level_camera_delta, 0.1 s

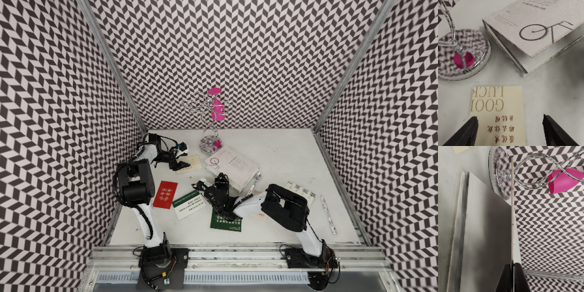R 1 795 450, 3 22 97, 12 -97 22, 2. L -186 789 543, 75 61 26, 28 6 -96, 67. Camera 881, -1 78 63, 100 1 0

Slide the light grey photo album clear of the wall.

R478500481501499504498 L500500500500500500501
